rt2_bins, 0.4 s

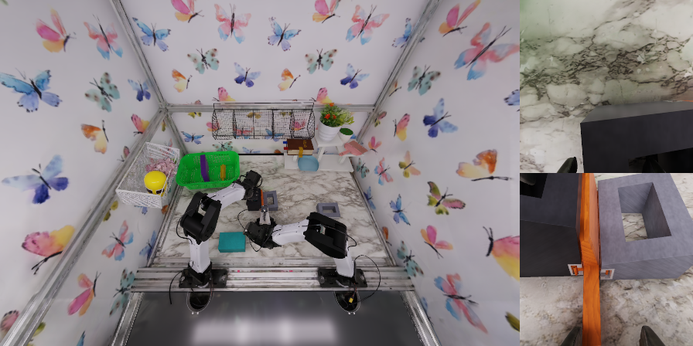R 269 26 33, 83 -5 -56, -2 -100 6, 37. L 398 116 67, 47 -1 -88, -4 -100 -1, 45. Camera -124 59 888, 64 0 -77, 0 -100 0

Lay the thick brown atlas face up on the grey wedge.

0 159 89 174 203 110 116 122 118 131 134 131 133 128 132
